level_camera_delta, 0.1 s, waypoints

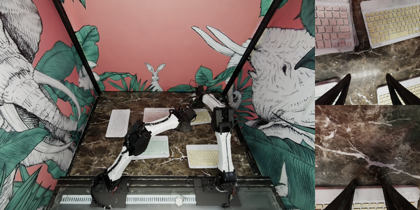R 314 855 693, -5 94 35, 99 0 14, 56. L 170 792 458, 19 92 34, 98 -16 -11, 78. Camera 869, 1 77 64, 100 -1 0

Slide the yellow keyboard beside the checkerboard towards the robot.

R504494484497503500500 L500500500500499500499
